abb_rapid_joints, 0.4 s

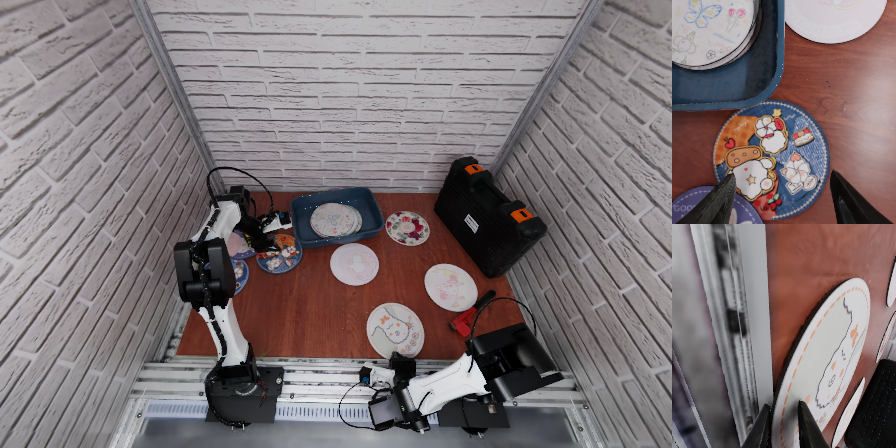R joints 106 95 32 -42 44 21, 68 -122 9, 72 1 -70, 70 2 72, 19. L joints 7 112 93 -64 30 83, 406 271 125, 17 -49 -86, -97 -24 -5, 69. Camera -127 59 886, 63 1 -78, 2 -100 1
T_ROB_R: MoveAbsJ [106.2,94.8,32.4,-42.1,44.1,20.6], vmax, fine, tool0;
T_ROB_R: g_MoveTo 19.2;
T_ROB_L: MoveAbsJ [7.2,112.2,92.7,-63.5,30.1,82.7], vmax, fine, tool0;
T_ROB_L: g_MoveTo 69.1;

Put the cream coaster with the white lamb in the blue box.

T_ROB_R: MoveAbsJ [112.0,95.7,38.1,-64.8,51.9,36.0], vmax, fine, tool0;
T_ROB_R: g_MoveTo 0.0;
T_ROB_L: MoveAbsJ [7.2,113.4,92.7,-65.5,32.5,84.3], vmax, fine, tool0;
T_ROB_L: g_MoveTo 69.7;
